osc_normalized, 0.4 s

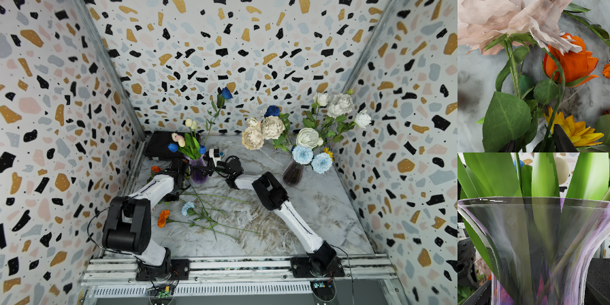R 433 199 149, 5 94 33, 100 -6 1, 75. L 302 333 69, 25 41 -88, 93 15 33, 30. Camera -130 61 881, 64 -2 -76, -2 -100 1

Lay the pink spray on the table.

[0.000, 0.000, 0.000, 0.000, 0.000, 0.000, -0.49, -0.004, 0.001, -0.002, 0.000, 0.000, 0.000, -0.07]
